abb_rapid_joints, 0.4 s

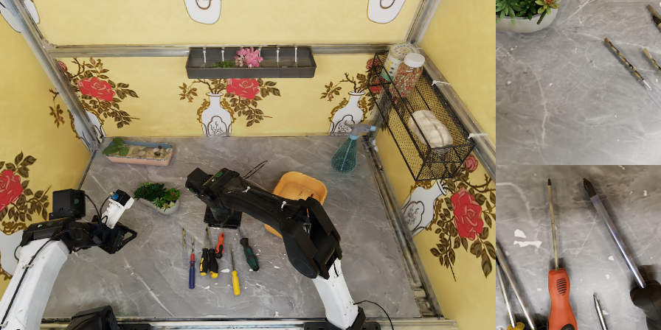R joints 50 120 103 -68 6 58, 291 9 98, 15 -1 -99, -12 -99 -1, 34. L joints 11 60 47 -54 27 33, 237 274 151, 43 -38 -82, -50 -85 13, 31. Camera -130 -63 889, 63 0 -77, -1 -100 -1
T_ROB_R: MoveAbsJ [50.1,119.9,103.2,-67.9,6.3,57.5], vmax, fine, tool0;
T_ROB_R: g_MoveTo 33.6;
T_ROB_L: MoveAbsJ [10.7,59.6,47.0,-54.1,26.6,32.9], vmax, fine, tool0;
T_ROB_L: g_MoveTo 31.5;

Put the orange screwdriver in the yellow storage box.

T_ROB_R: MoveAbsJ [53.1,122.9,105.5,-67.5,7.5,58.9], vmax, fine, tool0;
T_ROB_R: g_MoveTo 32.8;
T_ROB_L: g_MoveTo 32.2;
